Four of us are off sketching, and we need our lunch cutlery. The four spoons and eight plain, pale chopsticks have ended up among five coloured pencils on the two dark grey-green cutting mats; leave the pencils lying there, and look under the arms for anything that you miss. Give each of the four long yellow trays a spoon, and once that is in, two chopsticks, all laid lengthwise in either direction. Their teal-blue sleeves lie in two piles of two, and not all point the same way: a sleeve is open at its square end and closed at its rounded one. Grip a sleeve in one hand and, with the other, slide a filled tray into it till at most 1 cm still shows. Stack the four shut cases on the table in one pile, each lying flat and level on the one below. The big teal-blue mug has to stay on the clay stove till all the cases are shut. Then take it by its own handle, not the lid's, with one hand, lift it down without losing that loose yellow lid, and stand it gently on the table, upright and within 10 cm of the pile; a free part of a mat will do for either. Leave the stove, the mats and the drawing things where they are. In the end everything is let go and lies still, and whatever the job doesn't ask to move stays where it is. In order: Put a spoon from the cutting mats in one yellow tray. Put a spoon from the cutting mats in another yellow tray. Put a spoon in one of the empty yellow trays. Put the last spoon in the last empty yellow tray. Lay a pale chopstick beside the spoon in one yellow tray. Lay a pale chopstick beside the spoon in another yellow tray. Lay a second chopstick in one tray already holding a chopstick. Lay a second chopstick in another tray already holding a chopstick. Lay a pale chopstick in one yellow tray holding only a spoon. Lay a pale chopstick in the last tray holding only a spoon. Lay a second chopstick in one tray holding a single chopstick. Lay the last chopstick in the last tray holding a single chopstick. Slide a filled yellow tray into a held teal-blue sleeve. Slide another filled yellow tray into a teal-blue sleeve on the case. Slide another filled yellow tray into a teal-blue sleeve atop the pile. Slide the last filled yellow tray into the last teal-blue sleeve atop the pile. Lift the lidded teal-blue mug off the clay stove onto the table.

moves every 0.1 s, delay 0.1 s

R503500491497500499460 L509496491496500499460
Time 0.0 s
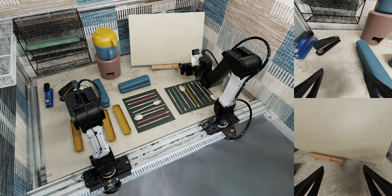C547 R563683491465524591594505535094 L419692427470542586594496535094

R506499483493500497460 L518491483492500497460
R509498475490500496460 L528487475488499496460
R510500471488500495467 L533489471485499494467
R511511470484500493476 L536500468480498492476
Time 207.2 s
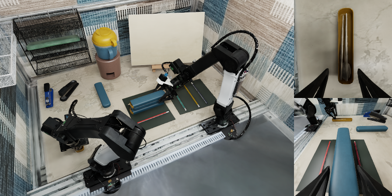C547 R517693431419544460456502590066 L422703366482590539594504535068

R491438501501505501500
R480450500498513500500
R470466499495520498500
R461483499493526498500
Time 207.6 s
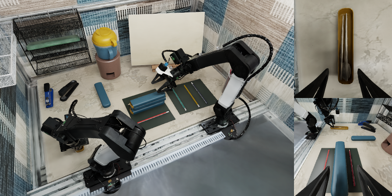C547 R512676432415541467462497593066 L422703366482590539594504535068

R458489505494531500500
R457490512495534502500
R455486517497536504500
R454487520497536505500
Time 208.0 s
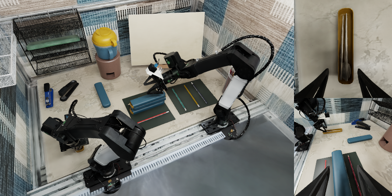C547 R501676429411543482481503598066 L422703366482590539594504535068

R454490520497537505500
R453486522498537507500
R453480522499537509500
R454477522499537510500
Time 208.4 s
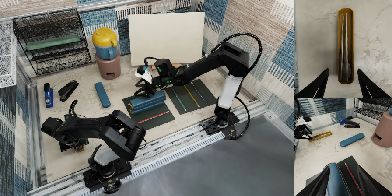C547 R486679429411545508512506599066 L422703366482590539594504535068

R456478521499537510500
R458480520499537510500
R460482519499537509500
R462483518498537509500
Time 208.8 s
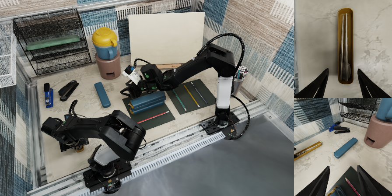C547 R471677431415541533539507592066 L422703366482590539594504535068

R464485516498537508500
R469488515498536507500
R474493513498534505500
R479496512498531503500
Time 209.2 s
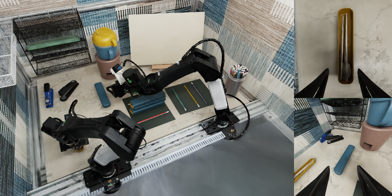C547 R456674433425537555562512577066 L422703366482590539594504535068

R483497510498529503500
R486500508498527502500
R489503506499525501500
R491508504500522499500
